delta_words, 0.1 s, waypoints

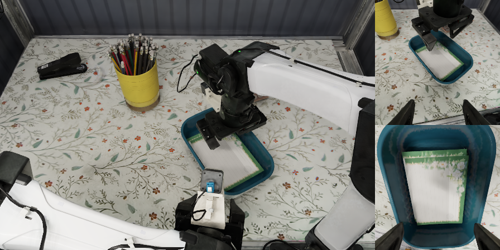R 87 584 376, 0 100 8, 89 -4 45, 89. L 39 524 194, 18 52 84, 98 -6 -18, 59. Camera 704, -1 82 58, 100 2 0

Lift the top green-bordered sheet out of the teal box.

R left 5 up 2 near 9 tipnear 3 ccw 1 tipright 1 L left 7 up 3 away 2 tipaway 2 tipleft 3 close 1
